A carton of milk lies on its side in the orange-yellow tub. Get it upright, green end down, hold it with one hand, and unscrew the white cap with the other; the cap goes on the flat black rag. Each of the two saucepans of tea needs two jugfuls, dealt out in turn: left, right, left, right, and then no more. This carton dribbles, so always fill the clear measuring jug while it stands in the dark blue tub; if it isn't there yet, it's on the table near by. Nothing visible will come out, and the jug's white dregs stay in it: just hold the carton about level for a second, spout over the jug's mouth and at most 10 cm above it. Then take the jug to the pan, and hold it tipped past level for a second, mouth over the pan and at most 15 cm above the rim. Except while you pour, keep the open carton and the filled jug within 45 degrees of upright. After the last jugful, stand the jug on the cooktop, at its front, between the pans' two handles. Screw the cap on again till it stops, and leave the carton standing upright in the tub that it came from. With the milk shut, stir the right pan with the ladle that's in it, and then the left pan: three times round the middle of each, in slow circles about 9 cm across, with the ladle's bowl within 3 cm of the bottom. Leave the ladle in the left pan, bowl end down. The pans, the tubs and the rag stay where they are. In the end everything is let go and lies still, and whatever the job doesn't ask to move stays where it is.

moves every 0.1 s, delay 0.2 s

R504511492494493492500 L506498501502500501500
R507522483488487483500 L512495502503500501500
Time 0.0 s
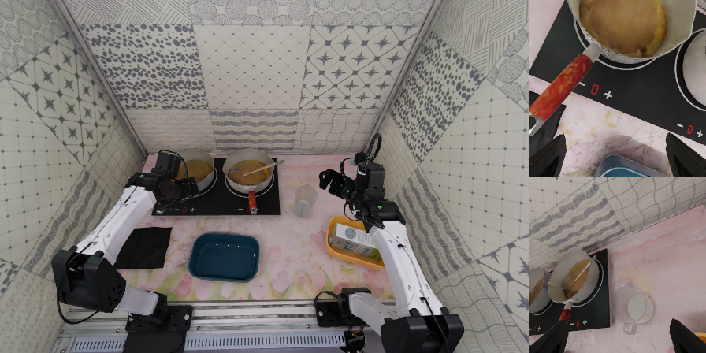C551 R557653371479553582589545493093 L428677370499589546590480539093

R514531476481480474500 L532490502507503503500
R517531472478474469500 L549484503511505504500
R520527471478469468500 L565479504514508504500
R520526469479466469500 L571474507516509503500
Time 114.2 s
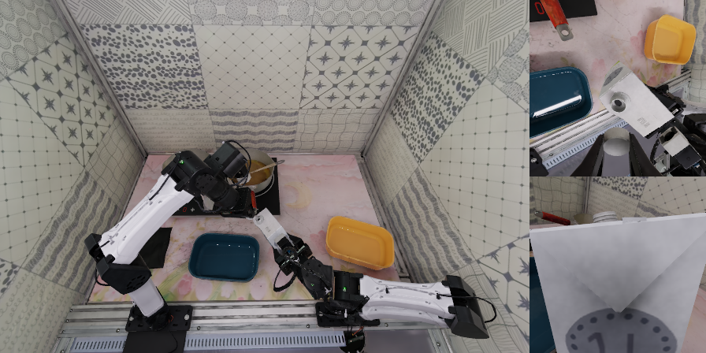C551 R512675328447520582577471557050 L492647333549587502586452481024

L503500501
hold
hold
hold
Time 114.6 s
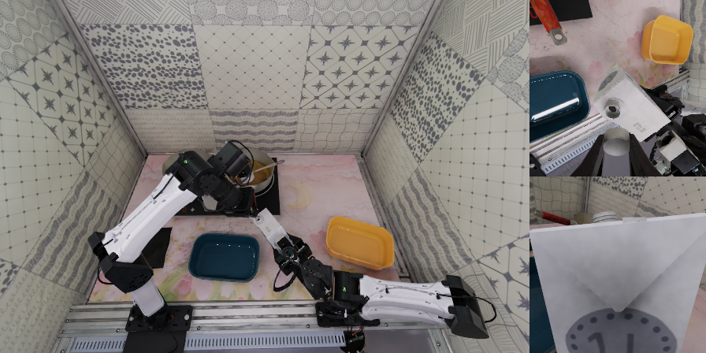C551 R512675328447521582577471557050 L493647334550586502585451479024

L498501499
L498500499
hold
L499499499
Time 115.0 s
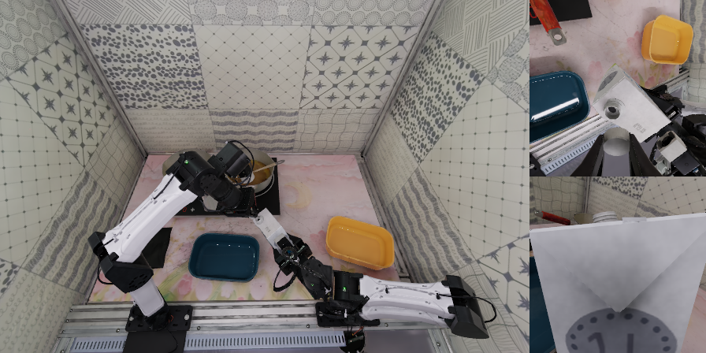C551 R512675328447521582577471557050 L493648334550587502585452479024

hold
L499499499
L504502501499501497504
L509506504498502493500
L510511505497502492500
L510511506498501492500
L508508507500500493500
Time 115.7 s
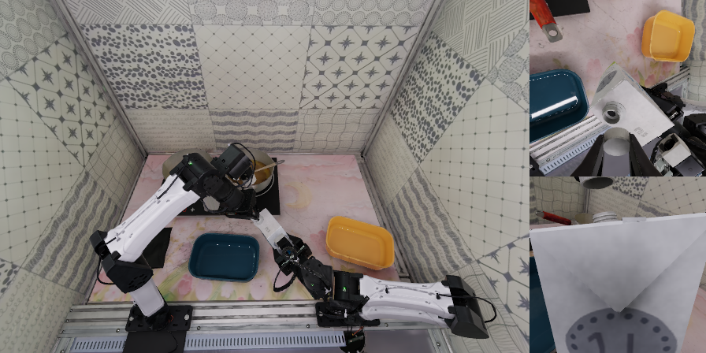C551 R512675328447521582577471557050 L495652333551586497584450480024

L507506505501499495500
L508506501500500496500
L507506499500500498500
R500498500 L504501500
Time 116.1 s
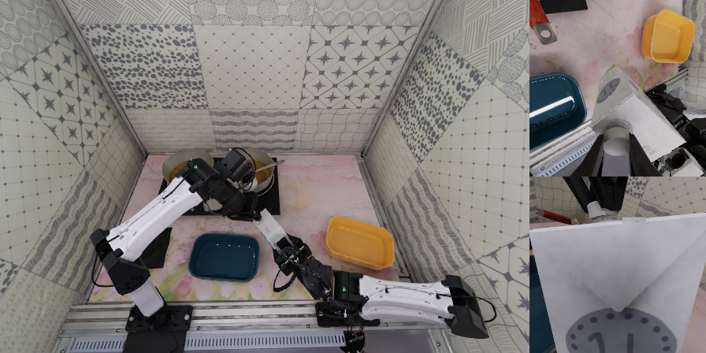C551 R512676328447521582576470557050 L496657335554584497583447481024

R500497500 L504500500
R500497500 L504500499
R500497500 L504500500
R500497500 L504500499
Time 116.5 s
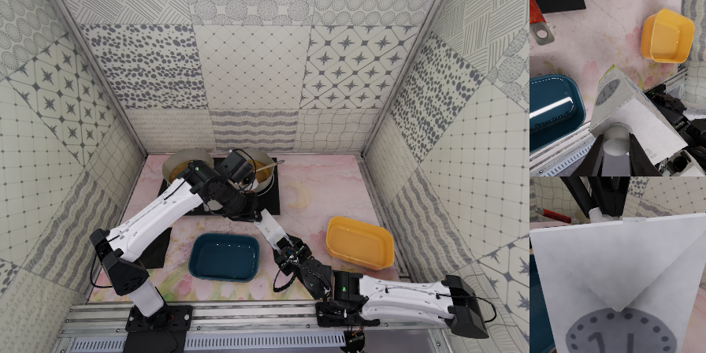C551 R512676328447522582576470557050 L496657335554584497582447481024

R500498500 L504500499
R499498500 L503500499
R499498499 L502501498
R499498499 L502501498
R499498499 L502501498
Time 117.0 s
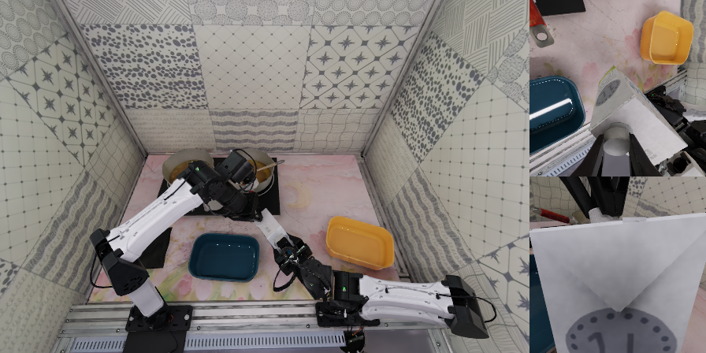C551 R512676328448521583577470556050 L497657335554584498582447481024

R499498499 L502501498
R499498499 L502501498
R499498499 L502501498
R499498499 L502501498
R498498499 L501501498
R498498499 L501501498
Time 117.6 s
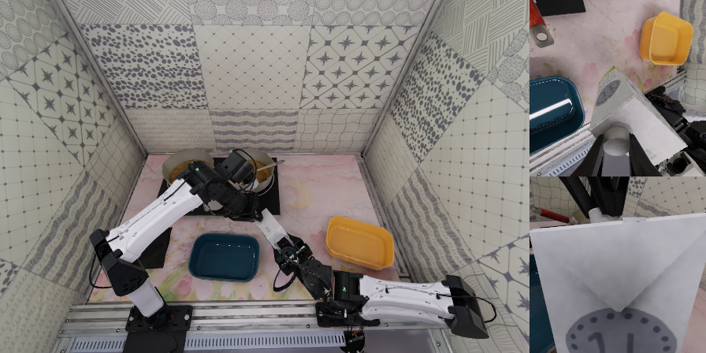C551 R512676328448521583577470556050 L497657335554584498582446481024

R498498499
R498498500
R498498500
R498498500 L501500499506512499500
R499498500 L501500499514524499500
R499498500 L501500499526543499500
R499498500 L501500499536557499500
R499498500 L501500499542567499500
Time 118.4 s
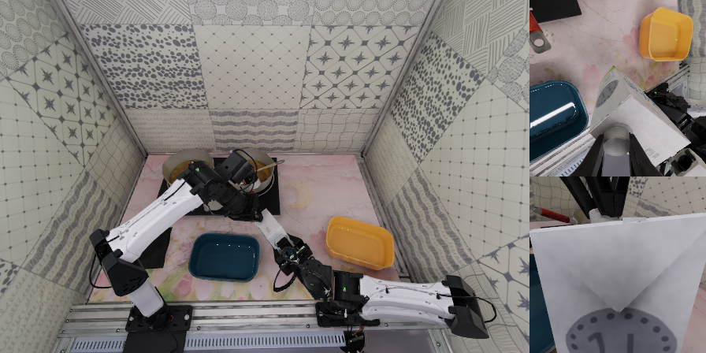C551 R512676328448522583577470557050 L497657335554584498578449464024

R499497500 L501500499545571499500
R499498500 L500500499547575499500
R499498500 L500500499548576499500
R499498500 L500500499549577499500
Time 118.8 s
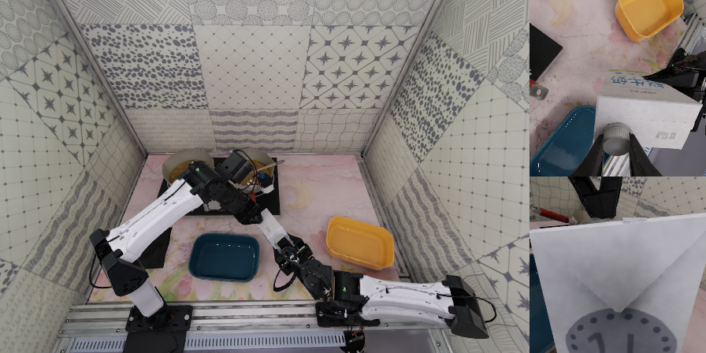C551 R512676328448521583577470556050 L497657335553585498540473412024

R498498500 L500500500550579499500
R498498500 L500500500550578499500
R499498500 L500500500549576499500
R498498499 L500500499540563500500
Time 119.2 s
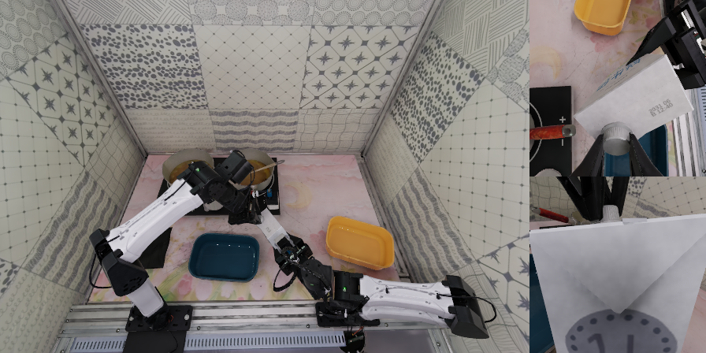C551 R512676328449521583577469556050 L496658336552585498482509402025

R498498499 L500501499531549500500
R498498499 L500500499520533500500
R498498500 L499500499513522500500
R498498499 L499500499509516500500
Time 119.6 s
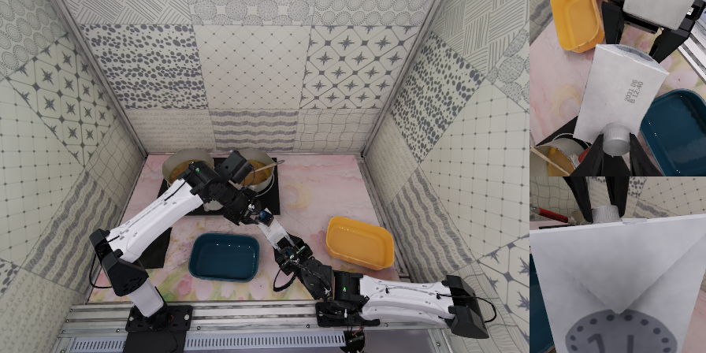C551 R512676328449521583577469556050 L496658336552586499443534425025

R498498499 L499500499507512500500
R498498500 L499501499505510500500
R498498500 L499500499505509500500
R498498499 L499500499504509500500
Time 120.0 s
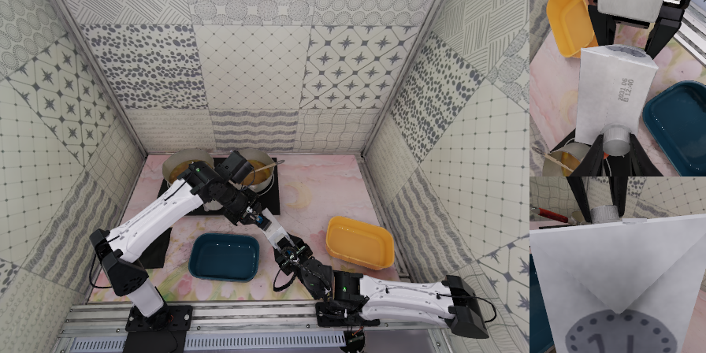C551 R512676328449521583577469556050 L496658336552586500438537430024

R498498500 L499500499503507500500
R499498500 L499500499502506500500
R499498500 L499500499501504500500
R499498500
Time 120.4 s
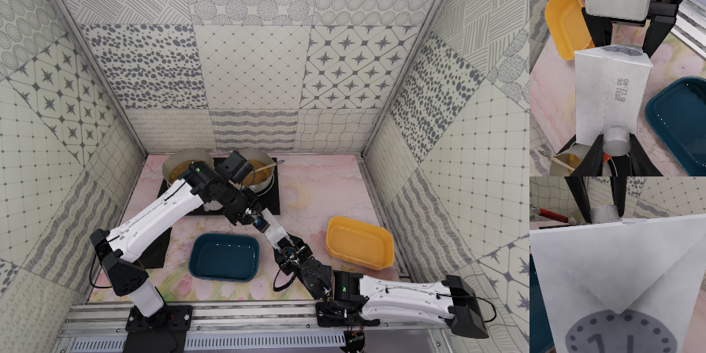C551 R512676328448521583577470556050 L496658336552586500434539436024

R500497500
R500497500
R500497501 L501499500498497500500
R500497501 L501499500498497500500
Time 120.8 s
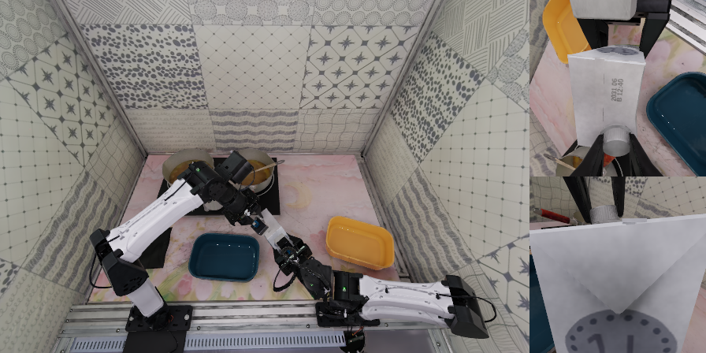C551 R512676328448522582577471557050 L496658336551586499432540439024

R501497501 L501499501506509500500
R501497501 L501499501514521499500
R501497501 L501499501516524499500
R500497501 L501499501515523499500
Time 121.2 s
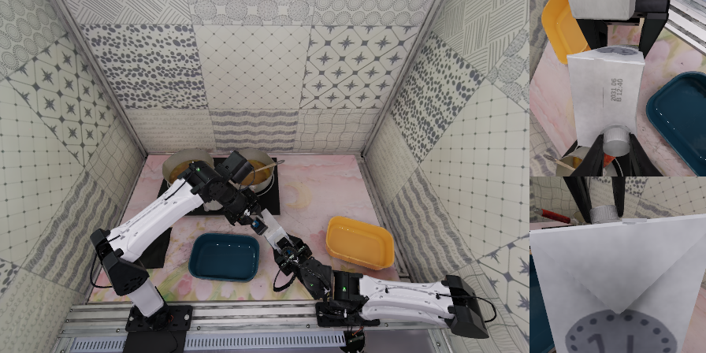C551 R512676328448522582577471557050 L496658336551586499429542444024

R500497500 L500499501511515499500
R500497500 L500499501507510500500
R500497500 L500499501506507500500
R500497500 L500499501505505500500
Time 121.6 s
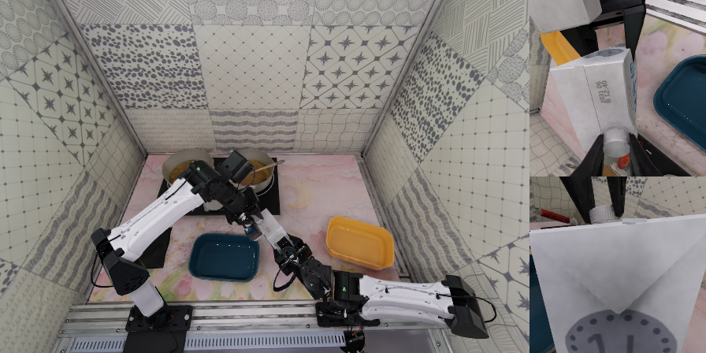C551 R512676328448522583577470556049 L496658336552586499421547459024

R499498500 L500500500504504500500
R499498500 L499500500504504500500
R499498500 L499500500503504500500
R499498500 L499500500503503500500
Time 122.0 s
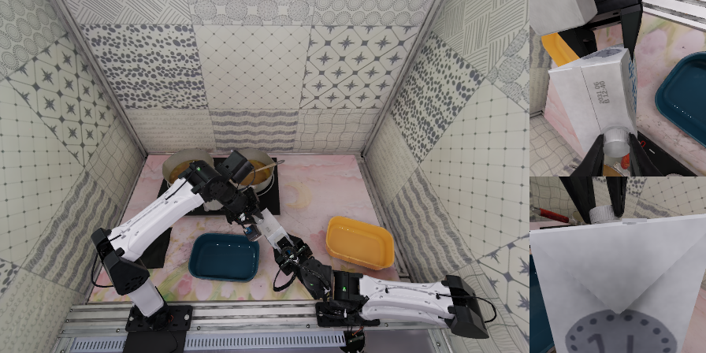C551 R512676328448521583577470556049 L496658336552586499421547462024

R499498499
R499498499
R499498499
R499498499
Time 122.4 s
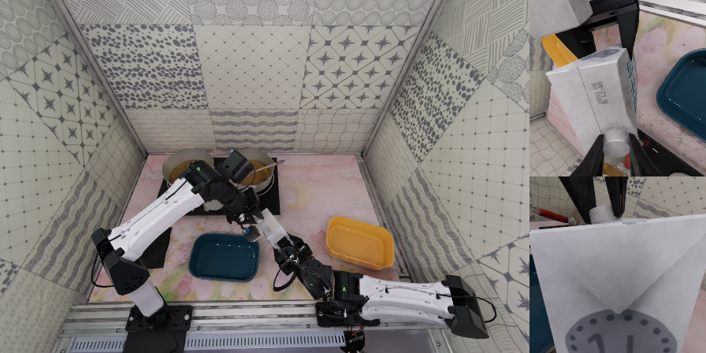C551 R512676328449521583577470556049 L496658336552585499420548465024

R499498499
R499498499 L499500500500499501514
R499498499 L499500500500499501514
L499500501499497501510
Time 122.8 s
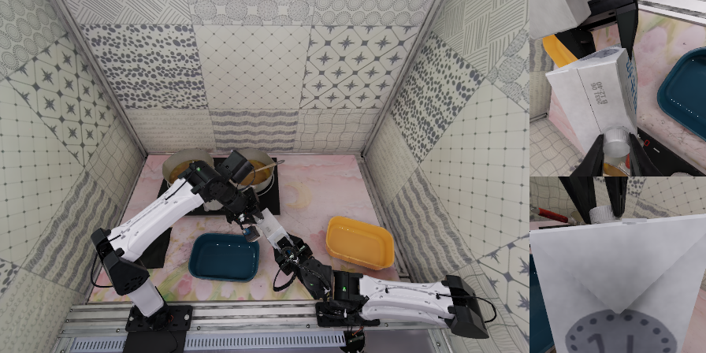C551 R512676328448521583577470556049 L497658336552585499419549468027

R503498503 L498499505498493501500
R504498503501503501490 L499499506498493500500
R504499503501503501490 L499499506498493500500
R504499503501503501490 L494492506498493500500
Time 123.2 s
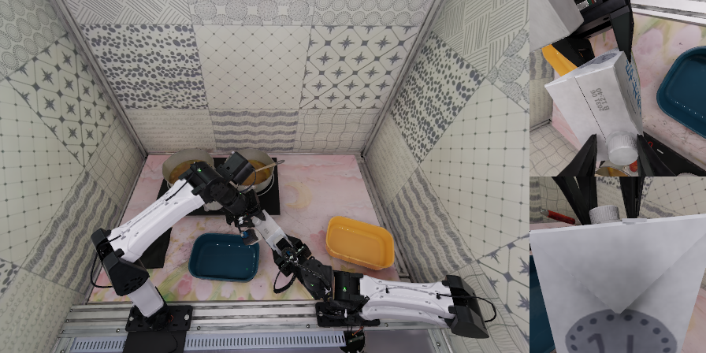C551 R511676327445522581575471559049 L497658335551586497418549471037

R504499503501503501490 L489486505499494501500
R504499503501503501490 L493478522504489496500
R504501503 L497473541508483492500
R504505503500502498490 L508482569512472487500
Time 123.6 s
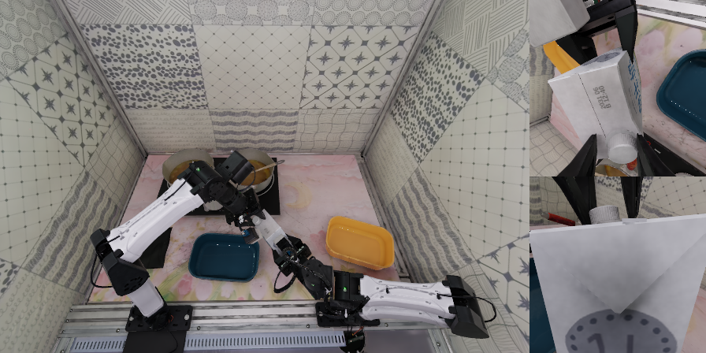C551 R511674327445519581576472559049 L496655336553585499420550467037

R503507502499501497490 L519488590516464482500
R502508501499501496490 L525498601518460481500
R501508500499500496490 L524507603516458481500
R512507505500507497490 L523508604516457481500
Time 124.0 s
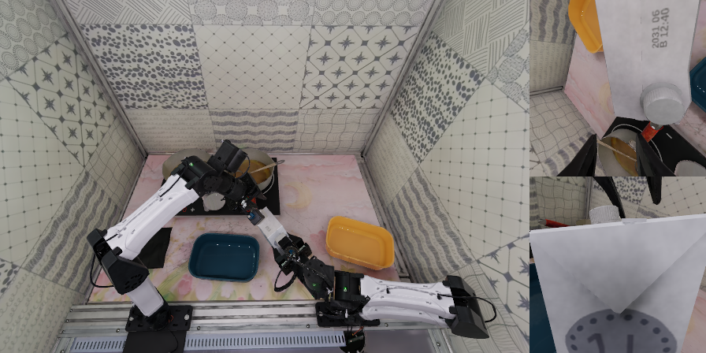C551 R511673327446518582577473557049 L499653354560576523438563453037

R523507512500514498490 L520506604517456481500
R542504520501525501490 L518505603517455481500
R557501526502534504490 L515504602518454481500
R569500530502541507490 L513503600518454480500
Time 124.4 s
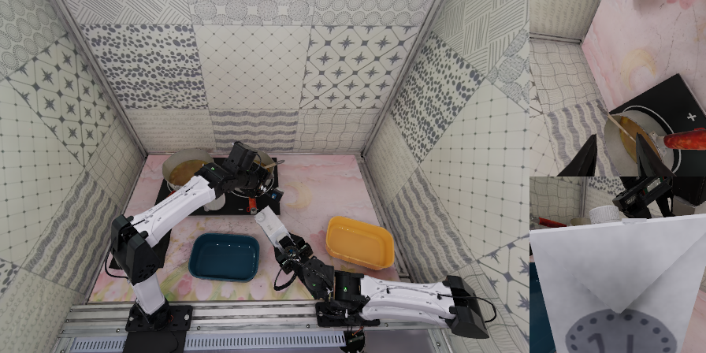C551 R514673330452517586582472551049 L507662381555565553467575443037

R574503530502544507490 L513495598520454479500
R575507526501544506490 L510489583522454475500
R574508522501543506490 L509487567524454472500
R572510515501542506490 L508497538522457471494
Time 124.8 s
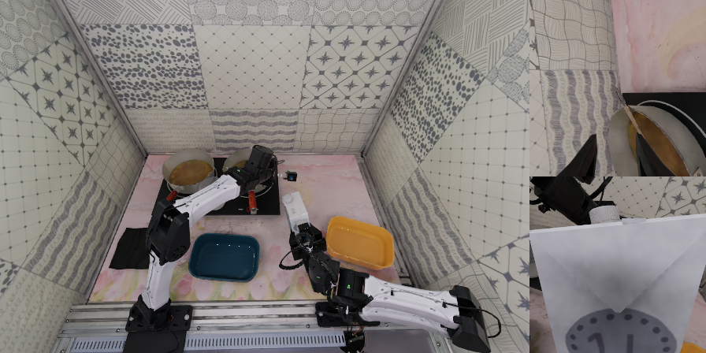C551 R534669340490511599597480512049 L513673408535551578499584445037

R570512510501542506490 L509505520521460471494
R568513504501541505490 L507507508516470478495
R568513499501541505490 L505505506512479485500
R568510495501541505490 L497494508509485490500
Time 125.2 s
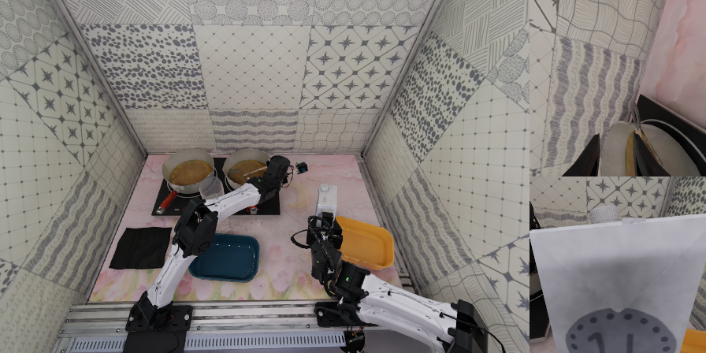C551 R555669346532509594595490469049 L520682414516534593530588463031

R567509491501541505490 L493483510508489491500
R560515490500537504490 L490479510508490492500
R554520489499533502490 L491480510507492494500
R540532488498526500490 L492483509506493495500
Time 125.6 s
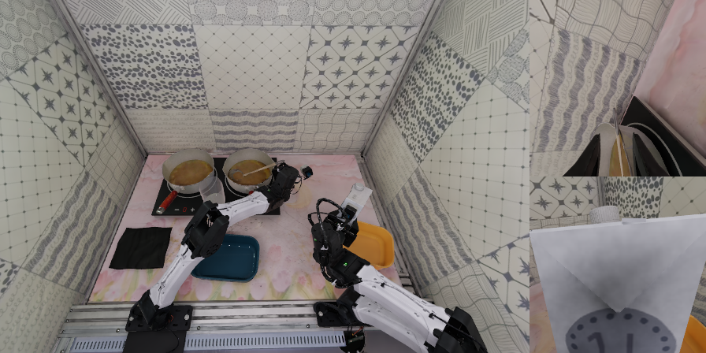C551 R575669349565511575575505434049 L522685414511531595536587468031

R530539488497520498490 L492485508505494496500
R517546489497513496490 L493488507504495496500
R511551487496509494490 L494496505502496498500
R510551484495507491490 L496501504
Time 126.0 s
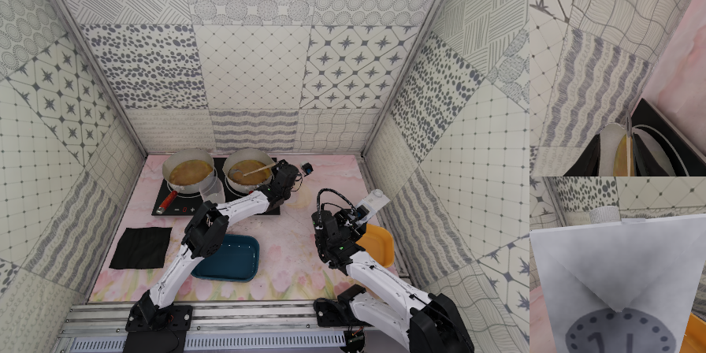C551 R583677351577515562560513421050 L522680415508526596541587473031

R511545482494507489490 L498503502
R513533480493506488490 L500504500
R514525479492506486490 L501503499
R514516478491507486490 L501502499
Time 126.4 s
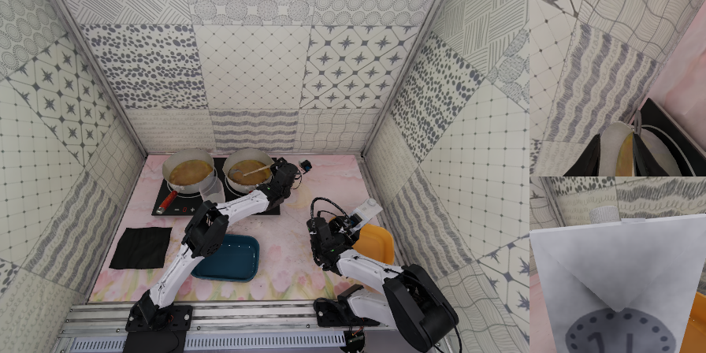C551 R582691351578515561560512421050 L520680416506525597543587475031

R514512478491507487490 L501502499
R514507478491508488490 L501502499
R514507478491508488490 L501502499
R515508477490508487490 L501502499
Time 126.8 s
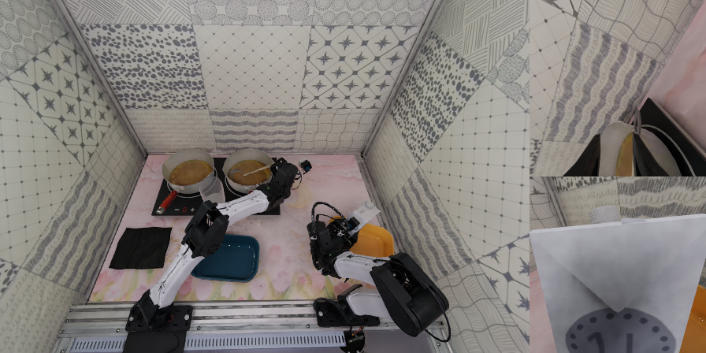C551 R582693351577514562561512422050 L520680416506525597543587475031

R515508477490508487490 L501502499
R514508478490507487490 L501502499
R512506482491506489490 L501502499
R508504487492505491490 L501502499
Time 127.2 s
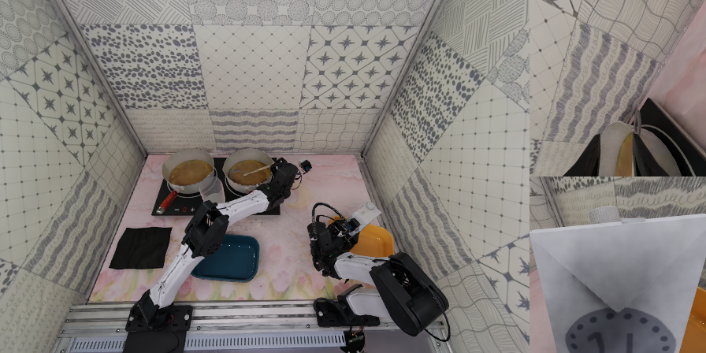C551 R584694349579512560559509420050 L520680416506525597543587475031

R505503491493503494490 L501502499
R503503494495502496490 L501502499
R502502497497501498490
hold
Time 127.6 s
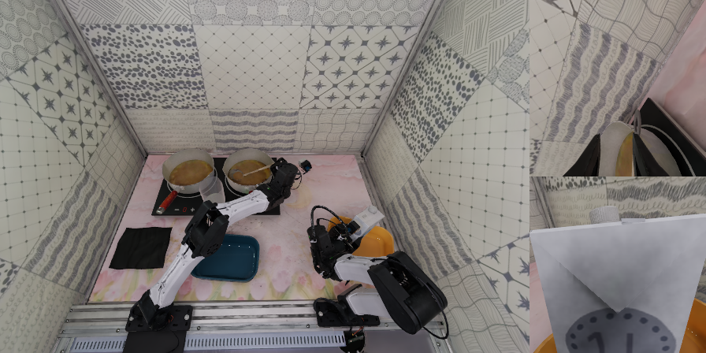C551 R586695345582509556556500417050 L520680416506525597542587475031

hold
hold
hold
hold
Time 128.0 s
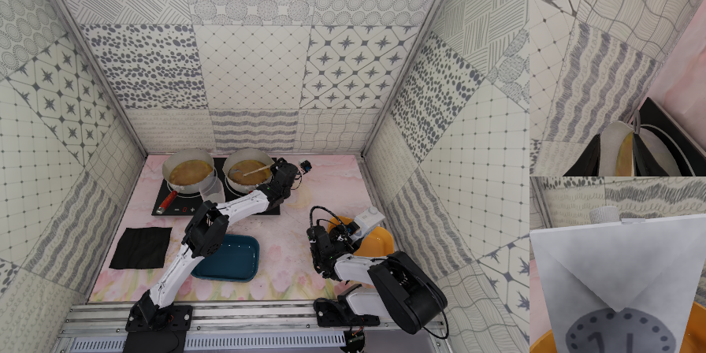C551 R586695345583509555555499417050 L520680416506525597542587475031

R499501501499499500514
R499501501499499500505
hold
R499504502498498501500
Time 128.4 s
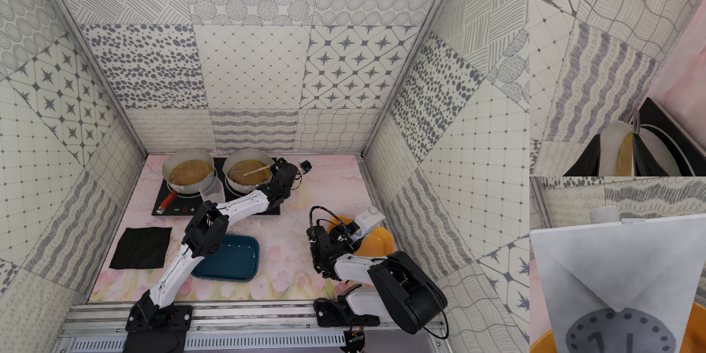C551 R587694345584508554554500416059 L520680416506525597542587475031

R499505502498497501500
R499505502498497501500
R498505501498497502500
R498505501499498502509
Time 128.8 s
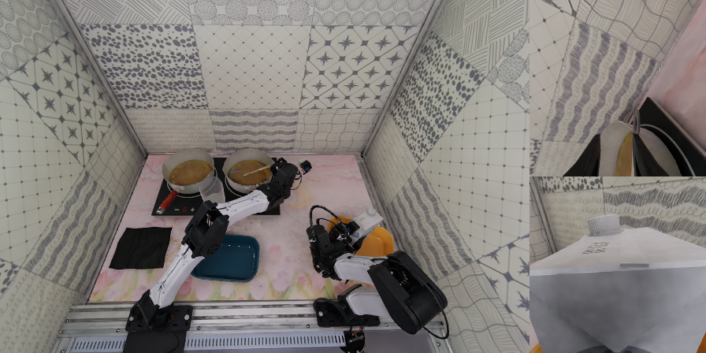C551 R586694345584507554555499416055 L520680416506525597542587475031

R499505501498498502509
R499505501498498501506
R499504502
R498503502
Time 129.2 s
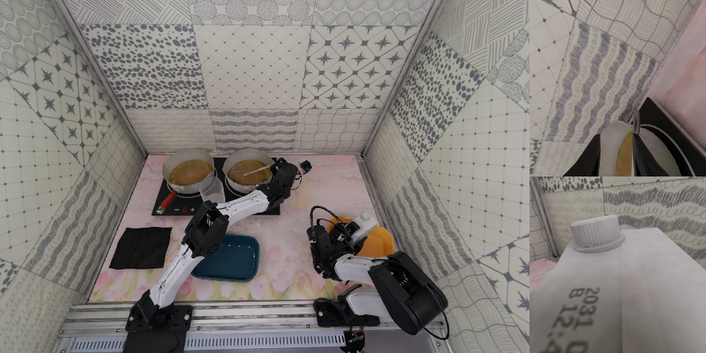C551 R587694345584508554555499416064 L520680416506525597542587475031

R499503502
R500503494497500500508 L500505503
R502502487495501498508 L501510505501501499500
R500497486496501499513 L502519510
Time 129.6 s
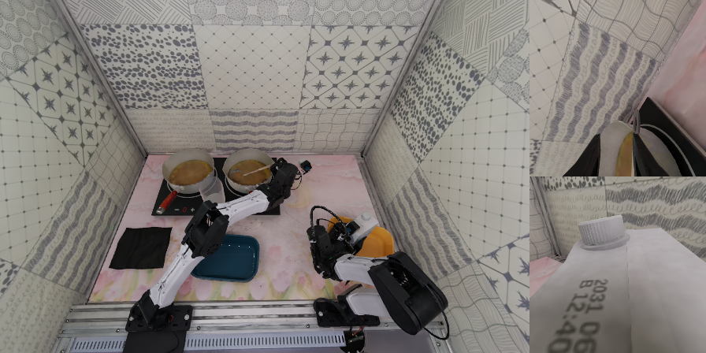C551 R586695345583509555556499417067 L520680416506525597542587475031

R497492487497501499509 L501525514501500500500
R496487489495501498510 L500524519500500500500
R497483490492501498506 L499515522501500500500
R499477488489500499500 L500499525
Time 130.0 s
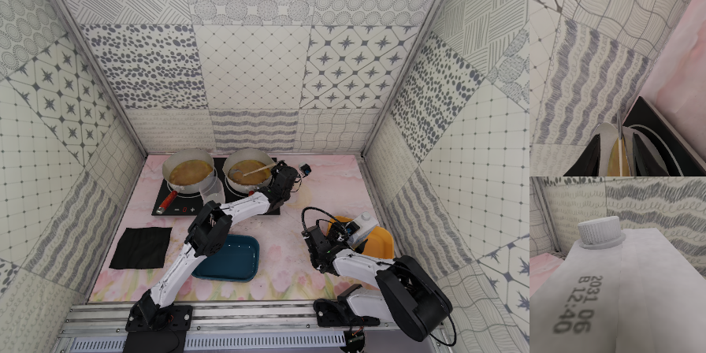C551 R584693344582513556556500417082 L521691418506528596540587472031

R500471488486498501500 L500490525503500498500
R500464489484496505500 L501487522503500498500
R499458491482495508500 L500491518
R497455492478492511500 L499495511
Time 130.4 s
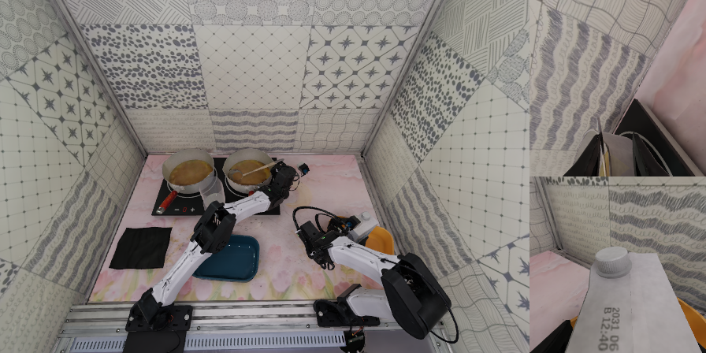C551 R582682343580522556558499418085 L521692426506526596543586474031

R496456493474489512500 L499498506
R496455492474486514506 L499498503
R495455491475483515506 L499496503
R497462493482486511506 L499495504
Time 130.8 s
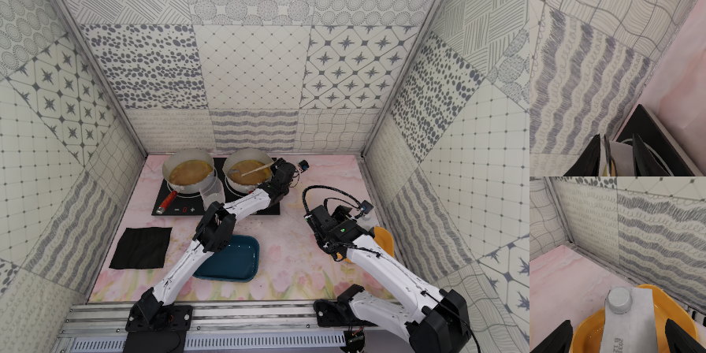C551 R580666343570541559564501423087 L521692427506526596543586473031

R499471495488490508500 L499495504
R499489496491493503500 L499495503
R499498497493496500500 L498496502
R499502498494497498500 L498498502
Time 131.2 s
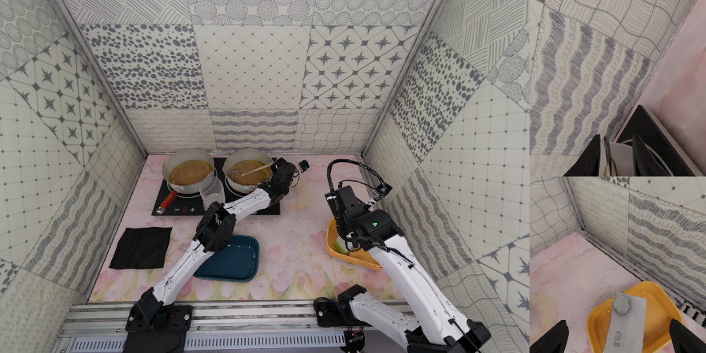C551 R580653342558554560570503429093 L521692427507526596542587474031

R500501499496498498500 L499498501
R501499499497499498500 L500498500
R500498499
R500498500
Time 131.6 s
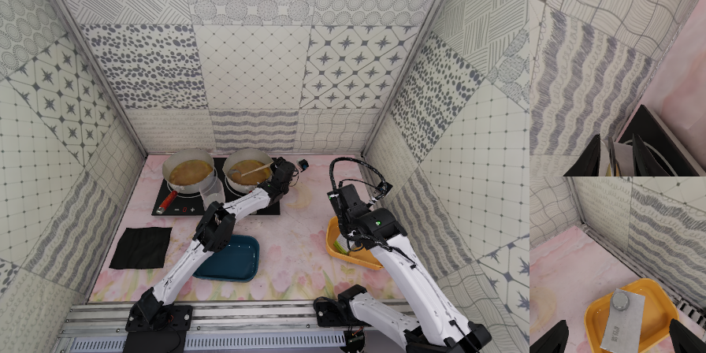C551 R580654342557557559572500431093 L521691428506526596542587474031

R501498500
R501498500
hold
hold
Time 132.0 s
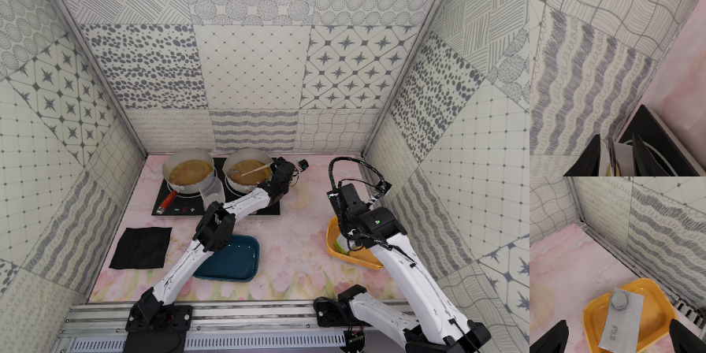C551 R580654342558557559572498431093 L521691428506526596542587474031

hold
hold
hold
L501499500501499499469
L501499500501499500469
